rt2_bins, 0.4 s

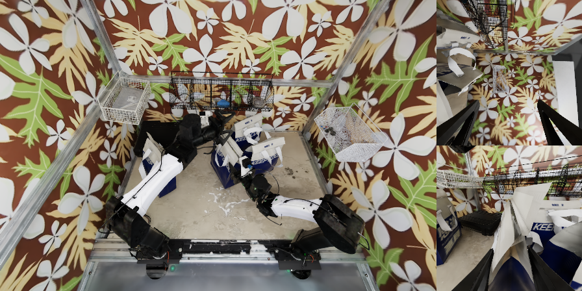R 332 -29 214, 90 44 -1, 44 -90 0, 56. L 383 6 420, 57 -82 -4, 4 -2 100, 94. Camera -108 65 889, 63 -1 -78, 0 -100 2

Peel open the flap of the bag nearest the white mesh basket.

0 128 128 128 127 128 129 132 128 128 128 128 128 128 0
